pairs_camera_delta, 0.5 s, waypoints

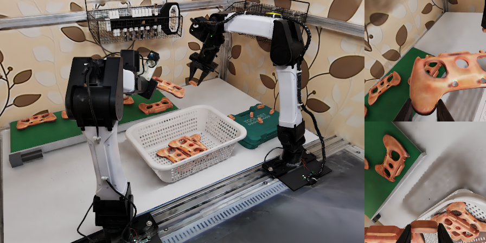R 49 -158 1084, -38 76 52, 85 51 -12, 30. L -120 -129 1009, 21 -10 97, 88 45 -15, 26. Camera 634, -1 -85 -52

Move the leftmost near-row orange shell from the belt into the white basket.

R: position x=-41 y=-10 z=-6 rotation rx=+1.0 ry=-0.6 rz=+0.9 grip=-30 | L: position x=+44 y=-2 z=-10 rotation rx=+0.7 ry=+6.4 rz=+9.5 grip=-26
